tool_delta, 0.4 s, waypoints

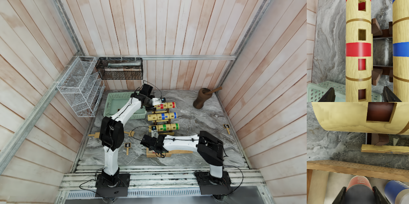R 11 858 337, -7 87 49, 99 -1 15, 34. L 7 730 570, 42 81 41, 10 41 -91, 62. Camera 904, 0 77 63, 100 0 0

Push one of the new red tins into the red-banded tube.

R524500456510507506488 L502503531500501500501
